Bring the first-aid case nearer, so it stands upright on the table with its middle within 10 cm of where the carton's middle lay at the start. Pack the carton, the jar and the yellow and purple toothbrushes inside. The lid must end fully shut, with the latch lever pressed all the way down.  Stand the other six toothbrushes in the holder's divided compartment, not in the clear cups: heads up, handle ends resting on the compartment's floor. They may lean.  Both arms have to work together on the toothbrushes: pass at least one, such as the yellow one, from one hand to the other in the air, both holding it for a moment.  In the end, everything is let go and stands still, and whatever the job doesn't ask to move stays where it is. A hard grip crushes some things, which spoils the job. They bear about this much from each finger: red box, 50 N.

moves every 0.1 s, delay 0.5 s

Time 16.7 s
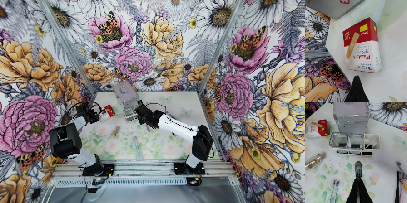C550 R485676366472571564589494545005 L385707386502572569541562433000

R502447525524499512496
R501443525526497513496
R502450520523498512496
R499450525523497513496
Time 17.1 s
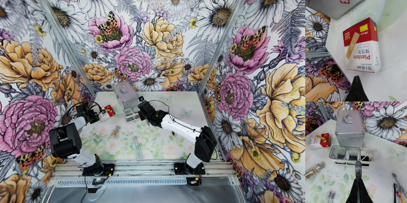C550 R486669373466559574588492546005 L385707386502572569541562433000

R494449529523497513496
R492454527521496512496
R486468533517497510496
R479474535513497508496
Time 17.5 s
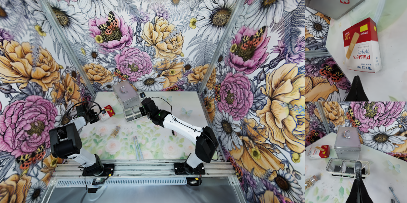C550 R486662380463546581588490546005 L385707386502572569541562433000

R481472528512498508496
R482474526510498508496
R485476523509499508496
R484477525509499508496
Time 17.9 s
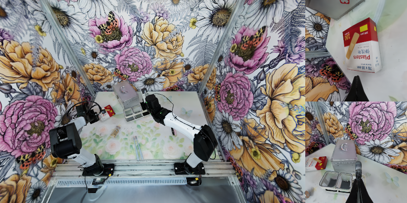C550 R486654390459529587588488546005 L385707386503572569540562433000

R489480518508499507496
R491481515507499506496
R492478513507499506496
R492476514507499507496
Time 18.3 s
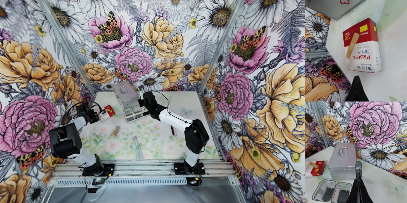C550 R480655399458526587588488546005 L385707386503572569540562433000

R493479512507500506496
R495482511506500505496
R495482510506500505496
R495481510506500506496
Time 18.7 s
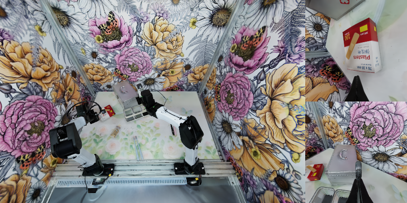C550 R476657405457524587588488547005 L385707386503572569540562433000

R495482510506500505496
R496482509506500505496
R498482506506499505496
R500481504506499505496
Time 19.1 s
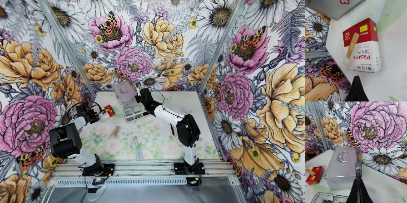C550 R474656408457523587588488547005 L385707386503572569540562433000

R500480503506500505496
R499480502506500505496
R499480502506500505496
R499481502506500505496
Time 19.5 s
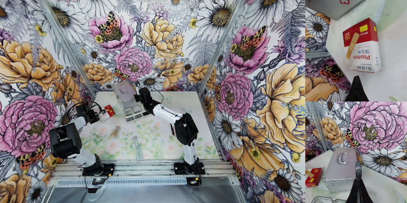C550 R472657410457523587588488546005 L385707386503572569540562433000

R499484501505500504496
R500489501503500503496
R501493500
R501497500
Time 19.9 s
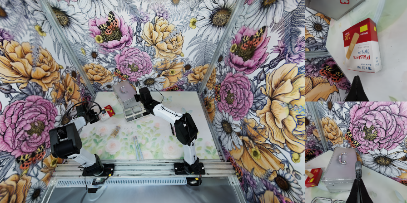C550 R472656411456522587588489547005 L385707386503572569540562433000

hold
hold
hold
R502513498 L500510504
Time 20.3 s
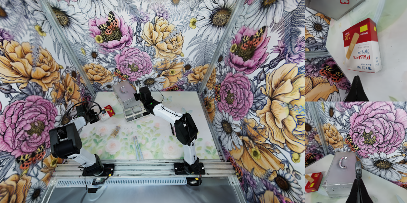C550 R472653412456517588588490546005 L385707386503572569540562433000

R504526498 L500519507
R505540497 L500525509
R507548496 L501526507
R506545497 L502522504
R505543497 L503520500
R504545498 L505520495
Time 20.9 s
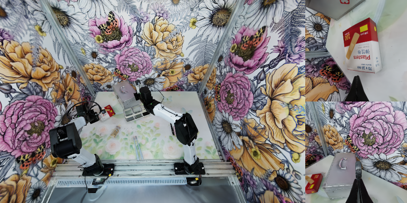C550 R472652412456516588588490546005 L385707386503572569540563433000

R504549498 L506520491
R504549498 L505516492
R504544498 L505512494
R504536498 L505511495
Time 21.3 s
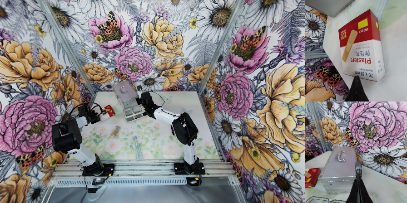C550 R474665411456517588588490546005 L384713389502572569540563433000

R503525497 L505511494497499499500
R503523497 L505512494497499499500
R503523497 L505512494497499499500
R503527497 L504511494497499499500
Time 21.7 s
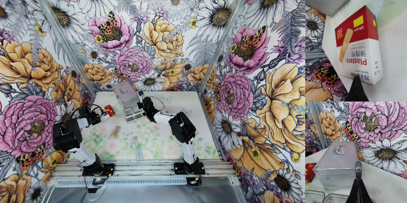C550 R476676410456517588588490546005 L384716388502571570540564434000

R504530497497500498496 L503510494496499499500
R504530496497500498496 L503510494496499499500
R504528496497500498496 L503509494496500499500
R503528496497500498496 L503508494496500499500
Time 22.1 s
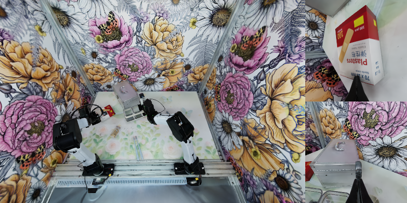C550 R476681410455514588588491546005 L384716389502570571540565435000

R503526497497500498496 L503508494496500498500
R503524497497500498496 L503508494496500498500
R503522497497500498496 L503507494497500498500
R503520496497500498496 L503507495497500499500
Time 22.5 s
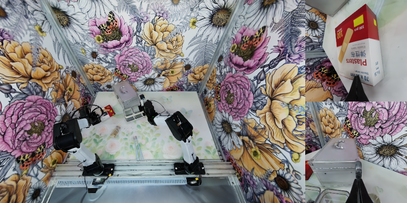C550 R477684410455513589588491546005 L384716389501570571540565436000

R503520496496500497496 L503507495497500499500
R503521496496500497496 L502507495497500499500
R503521496496500497496 L502506495497501499500
R502519497496500497496 L502506495497501499500
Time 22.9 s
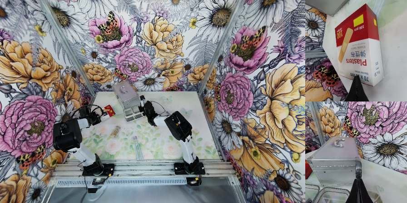C550 R477686410455513589588491546005 L384716389501570571540565436000

R501512498 L503506495
R500505499 L502506495
R500502499 L502506495
R500502499 L502506496
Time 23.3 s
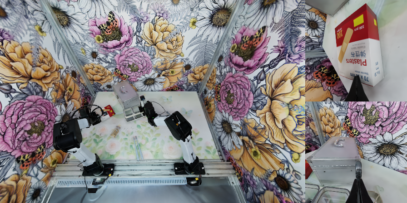C550 R477687410455513589588491546005 L384716389501570571540565436000

L502506495
L502506496
L502506495
L502506495
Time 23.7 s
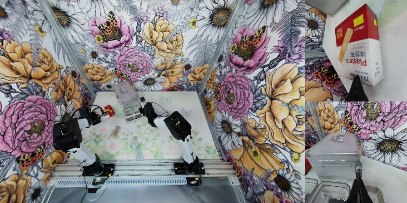C550 R478691409456516588588490546005 L384716389501570571540565436000

L502506495
L502506495
L502506496
L502506495
R501502500500500500514 L502501498
R501502500500500500514 L502496500
R507500486500500500512 L503498501
R512493474 L503501501
R517484464502500502500 L503503500
R517476461503500503500 L504505499
R513472467505500504500 L505506498
R506475467499502502500 L505506498
R501481465493503500500 L504506498
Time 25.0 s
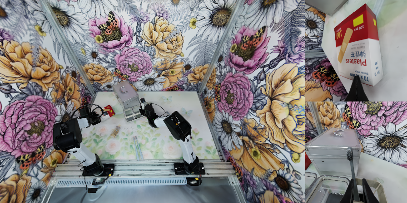C550 R479695407456520587588489547018 L384716389501571570541564435000

R499483474493503501500 L504506498
R500490481492504500500 L504506497
R502500488491505499500 L504506497
R501502487490505498500 L504506498
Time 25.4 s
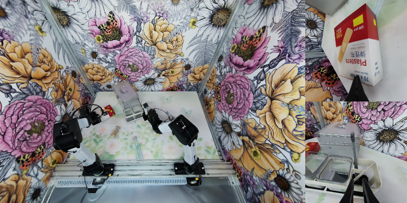C550 R486696394456525586587488548018 L384716389501571570540564435000

R498495486491504499500 L504506497
R493489482488505499500 L504506497
R491488479486505498500 L504506498
R490490475483506497500 L504506497
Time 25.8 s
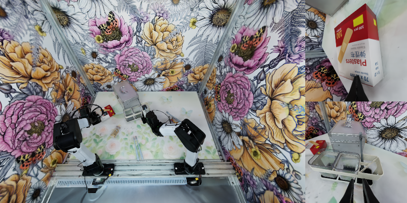C550 R484692385455531584586490550018 L384716389501571571540564435000

R493497472480506495500 L504506497
R496502471478507494500 L504506497
R497504470478507493500 L504506497
R496507469477507492500 L504506497
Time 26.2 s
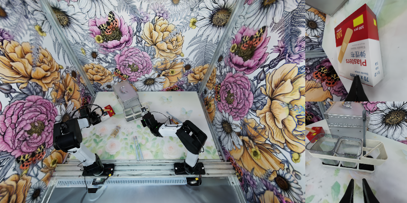C550 R485699379462549578587490548018 L384716389501571571540565435000

R495513467476506491500 L504506497
R495517465475505490500 L504506497
R497518463474505490500 L504506497
R496516463474505491500 L504506497
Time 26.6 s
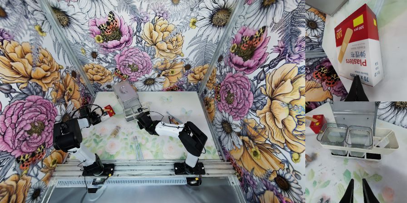C550 R481699370468566568588494547018 L384716389501571571540565435000

R495514463475505491500 L504506497
R495513463475505491500 L504506497
R495513462475505490500 L504506497
R496512463476505491500 L504506497
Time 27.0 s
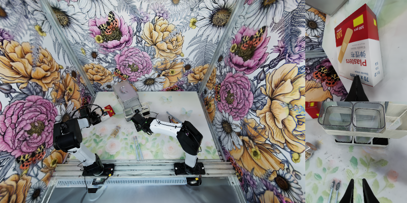C550 R479701362476580555589496545018 L384716389501571571540565435000

R497510466478504492500 L504506497
R498507470481504493500 L504506497
R498503480487503495500 L504506497
R498501483490502496500 L504506497
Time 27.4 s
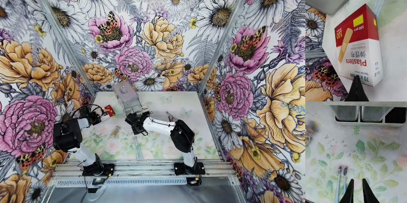C550 R477707351488594532591497542018 L384716389501571571540565435000

R498501485491502497500 L504506497
R496501486492502497500 L504506497
R495502487492501497500 L504506497
R495502488493501497500 L504506497
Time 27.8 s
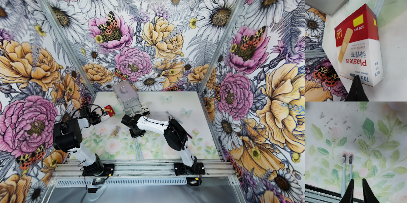C550 R476710342496599512592498540018 L384716389501571571540565435000

R495502488493501497500 L504506497
R496501489494501497500 L504506497
R496500492495501498500 L504506497
R497499494497501499500 L504506497
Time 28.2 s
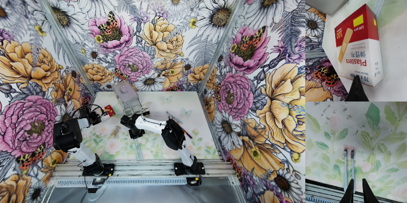C550 R475711339500600504592499538018 L384716389501571571540565435000

R498498496 L504506497
R498498498 L504506497
R498498498 L504506497
R498498498 L504506497
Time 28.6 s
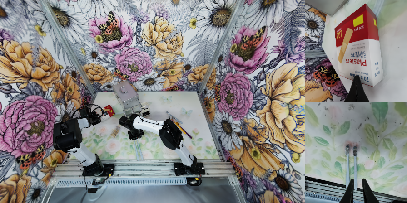C550 R475712336502600498593499538018 L384716389501571571540565435000

R498498499 L504506497
R497499499 L504506497
L504506497
L504506497
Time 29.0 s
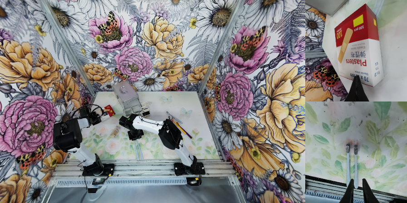C550 R475712335503600496593499537018 L384716389501571571540565435000

L504506497
L504506497
L504506497
L504506497
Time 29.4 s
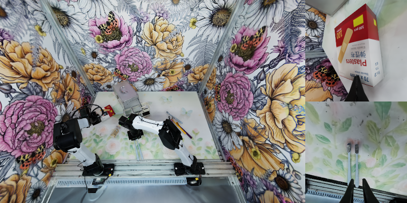C550 R474712335503600496593499537018 L384716389501571571540565435000

R499514501 L502507496
R498529501 L500509494
R498540501 L498511492
R500545500 L496512490
R498537501 L495512488
R496528501 L494513487497501499500
R495516502501500503500 L492513484496500499500
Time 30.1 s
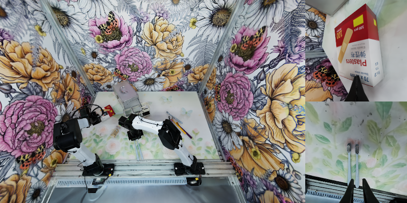C550 R474713335503600496593499537018 L384716389501571571540565435000

R497510501 L490514482495499499500
R499506500 L489515481494498499500
R502506499 L488516479493498500500
R503506499 L488519478493497500500
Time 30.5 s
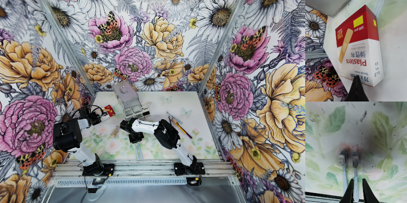C550 R475725334505600494593497537018 L384716389502569573540566436000

R503506499 L487521477493497501500
R503504499 L486523476492496501500
R501502500 L486525475491496501500
L484527474490495500500
